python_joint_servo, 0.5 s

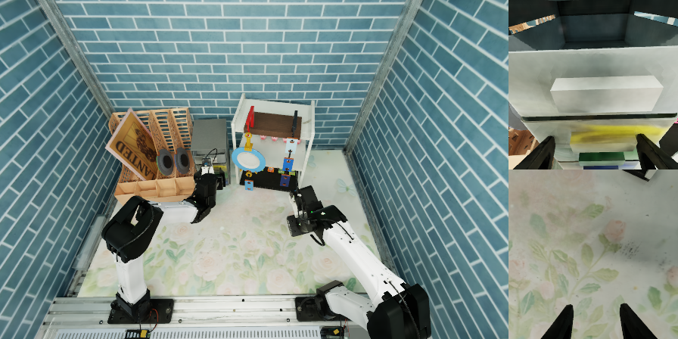R joints 21 64 50 -52 3 6, 243 -221 136, 40 10 -91, 25 -97 0, 45. L joints -32 112 59 37 -36 -9, 489 110 142, 97 8 -23, 7 -100 -2, 76. Camera -128 -60 894, 64 -1 -77, -1 -100 1
right.servo_j([0.368, 1.110, 0.881, -0.908, 0.057, 0.105])
right.gripper.move(0.045)
left.servo_j([-0.562, 1.961, 1.029, 0.646, -0.628, -0.152])
left.gripper.move(0.076)

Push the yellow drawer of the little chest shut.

right.gripper.move(0.044)
left.servo_j([-0.559, 1.978, 1.033, 0.689, -0.604, -0.147])
